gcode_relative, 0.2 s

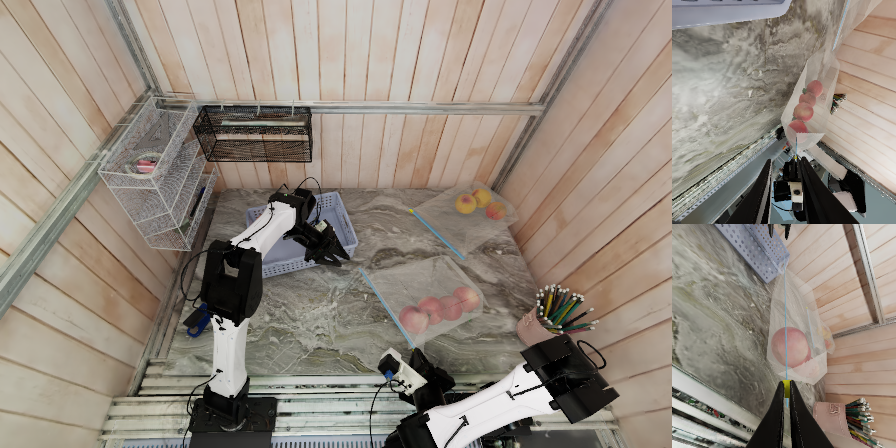R 90 -123 158, 92 -4 -39, 30 -58 75, 7. L 342 41 165, -25 -76 -60, 24 -64 73, 29. Camera -117 72 882, 63 -2 -77, -2 -100 1

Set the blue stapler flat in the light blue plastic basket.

T1 G91 G1 X6.3 Y1.8 Z16.0 A-0.9 B3.6 C1.1 S0.0
T2 G91 G1 X-2.9 Y28.4 Z-2.1 A3.2 B-3.7 C-2.7 S37.6
